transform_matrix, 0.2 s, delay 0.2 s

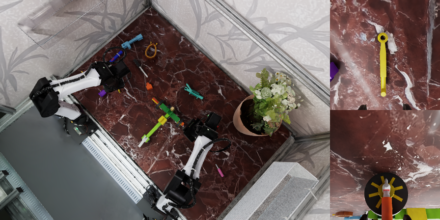R 364 -119 76, -4 52 -85, -100 -4 2, 32. L 253 289 72, 7 12 -99, 91 -42 2, 33. Camera 179 -152 1166, 15 15 -98, 71 -70 0
right matrix: 0.026 -0.999 -0.042 0.364 -0.854 -0.044 0.518 -0.119 -0.520 0.022 -0.854 0.076; gripper: 0.032
left matrix: 0.418 0.906 0.072 0.253 0.898 -0.424 0.115 0.289 0.135 0.016 -0.991 0.072; gripper: 0.033

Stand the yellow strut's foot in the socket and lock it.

left matrix: 0.417 0.907 0.060 0.252 0.896 -0.421 0.137 0.293 0.150 -0.003 -0.989 0.072; gripper: 0.032
